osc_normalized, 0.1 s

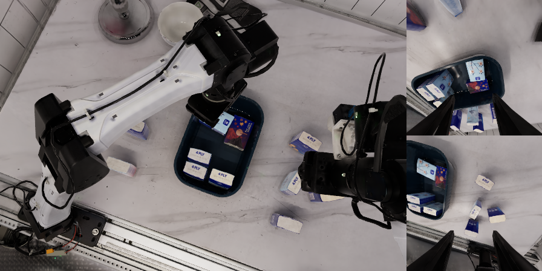R 270 -187 185, 11 14 -98, 24 -96 -11, 64. L 344 43 127, -2 -3 -100, 95 -32 -1, 65. Camera 145 0 751, 20 7 -98, 34 -94 0

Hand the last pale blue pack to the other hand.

[0.000, 0.000, 0.000, 0.000, 0.000, 0.000, -0.44, 0.008, 0.001, -0.016, 0.006, -0.003, 0.014, -0.47]
